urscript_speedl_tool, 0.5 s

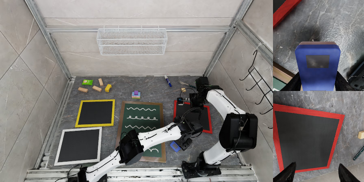R 364 777 493, 1 97 25, 8 -25 97, 77. L 257 832 283, 18 98 8, 62 -5 -78, 53. Camera 898, 1 78 62, 100 -1 0

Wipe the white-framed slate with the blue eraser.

speedl(in_tool([0.000, 0.000, 0.000, 0.00, 0.00, 0.00]), a=5) # right
rq_move(40) # right
speedl(in_tool([0.001, 0.003, 0.027, 0.00, 0.01, 0.02]), a=5) # left
rq_move(149) # left
